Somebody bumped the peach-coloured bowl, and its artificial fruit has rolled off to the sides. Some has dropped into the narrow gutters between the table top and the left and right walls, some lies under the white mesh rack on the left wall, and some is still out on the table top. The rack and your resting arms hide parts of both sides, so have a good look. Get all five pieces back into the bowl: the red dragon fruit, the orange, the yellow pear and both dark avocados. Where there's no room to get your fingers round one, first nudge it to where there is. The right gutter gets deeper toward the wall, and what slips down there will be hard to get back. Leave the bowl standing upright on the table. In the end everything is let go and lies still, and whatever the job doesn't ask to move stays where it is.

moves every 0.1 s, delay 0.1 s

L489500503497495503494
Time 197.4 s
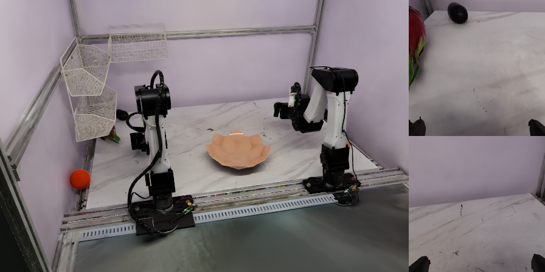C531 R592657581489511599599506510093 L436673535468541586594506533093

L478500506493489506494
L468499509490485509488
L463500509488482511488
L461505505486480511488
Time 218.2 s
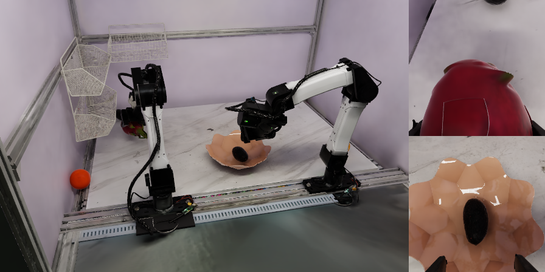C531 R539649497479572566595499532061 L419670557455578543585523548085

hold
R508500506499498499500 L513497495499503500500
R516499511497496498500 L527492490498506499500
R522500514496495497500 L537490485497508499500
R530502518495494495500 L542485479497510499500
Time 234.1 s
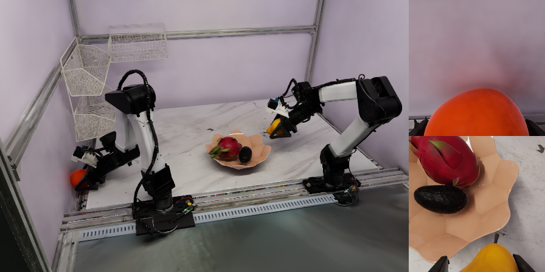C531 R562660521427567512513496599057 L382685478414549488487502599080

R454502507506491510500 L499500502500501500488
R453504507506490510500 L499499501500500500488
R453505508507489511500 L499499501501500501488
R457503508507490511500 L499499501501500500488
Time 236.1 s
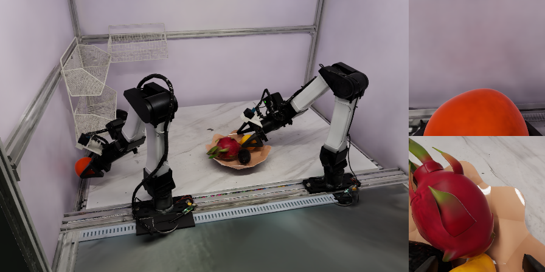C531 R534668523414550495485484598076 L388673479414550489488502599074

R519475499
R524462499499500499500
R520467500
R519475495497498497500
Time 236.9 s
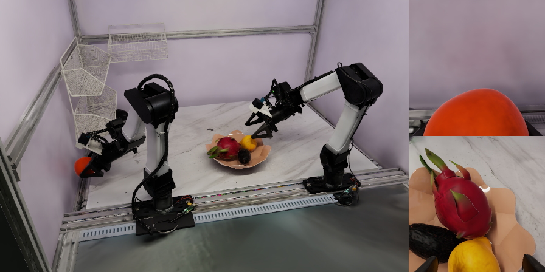C531 R543657522416553493482485597076 L388672478414549488487501599074

R517487489496498496500
R517490489496498496500
R516489490496499497500
R515488491497499498500
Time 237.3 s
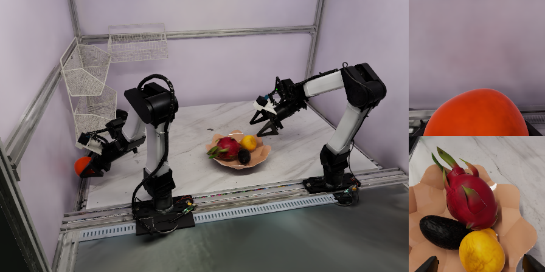C531 R547655520418556490480487597076 L388672478414549488487501599074

R513488491497499498500
R512488492498499498500
R512488492498499498500
R511488493
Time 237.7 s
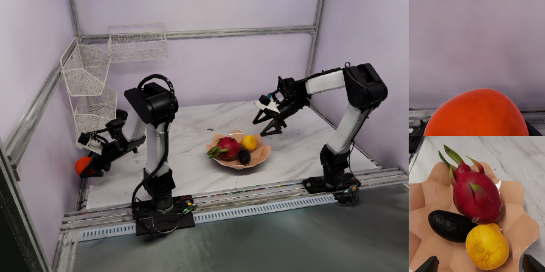C531 R550653519419558488478489597076 L388672478414549488487501599074

R509490494
R507491495
R505491496
R504491497
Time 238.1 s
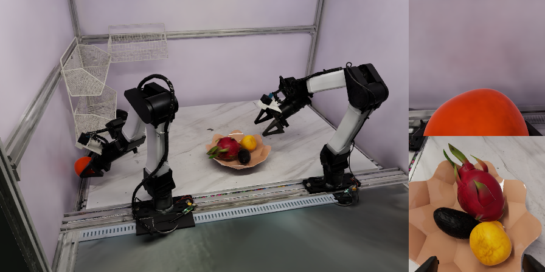C531 R551653517420559487476489597076 L388672478414549488487501599074

R504491498
R504491498
R503492499
R502495499
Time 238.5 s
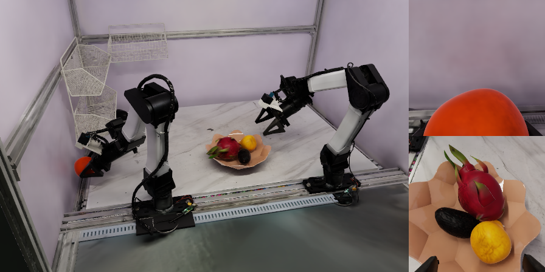C531 R552651517420559488477489597076 L388672478414549488487501599074

R501498499
hold
hold
hold
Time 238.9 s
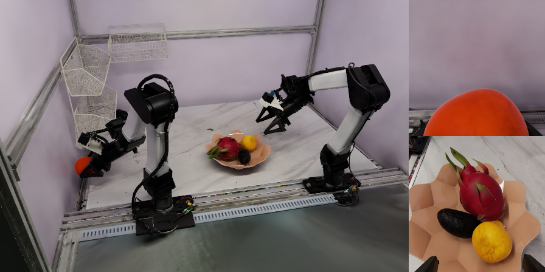C531 R552650517420559487477490597076 L388672478414549488487501599074

hold
R508500503499507499500 L515500505498507497500
R516501505498513499500 L529499510496513494500
R518502504498515498500 L533499509495514494500
R520507502496517497505 L540504504493515491500
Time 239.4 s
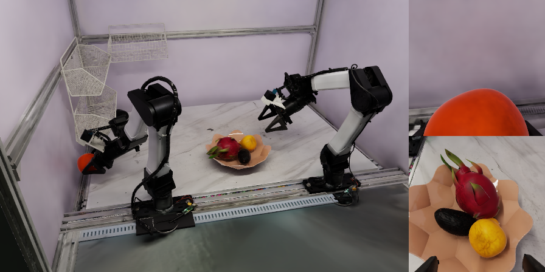C531 R555648518419558493484489598076 L392669482413549496495499600074

R520511504495518496505 L545512499489515489500
R521512506495518496500 L546514498488515489500
R521512507495519495500 L548512497488515489500
R522512508495519495500 L548513494488514489500
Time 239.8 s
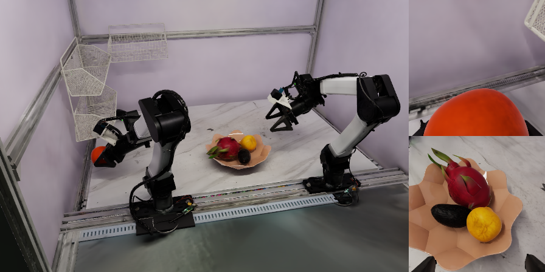C531 R561648518419558504499492600081 L403666487416553510513501599074

R522512507495519495500 L548512493488514489500
R523512508495520496505 L548508492488513490500
R523513506494520496505 L547505492488512491500
R523514506494520496500 L546501493489511492500
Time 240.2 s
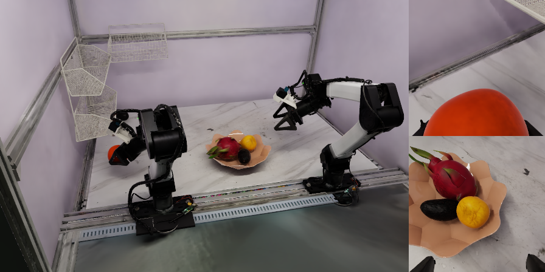C531 R567647520421559517517493598084 L418666490423560522532506594074

R523513506494520495500 L543500490490510493500
R524514506493520495500 L542499488490509494500
R525514506493520496500 L540498487490509495500
R525515506492521496505 L539496487491508495500
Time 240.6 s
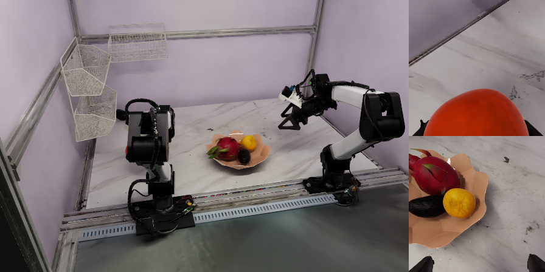C531 R573647522426560530534495594086 L434664493433567532550508586074

R525515505492521496505 L538497486490508496500
R524514505493520496500 L537497486490508496500
R525514505493521496500 L536498486490508497500
R526515505493521496500 L535497487491508497500
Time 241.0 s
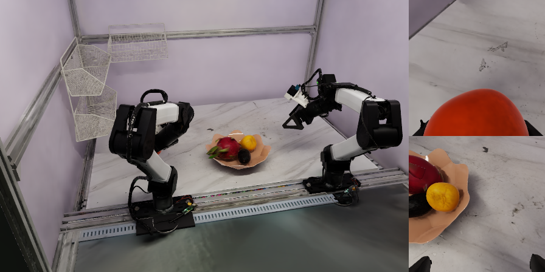C531 R579647523433562541550497586090 L450661495443572540563507577074

R526515505493521496500 L534496488491508498500
R526515506493521497500 L534495489491508498500
R526514506493521497500 L534495489491509498500
R526514506493521497500 L533496489492510499500
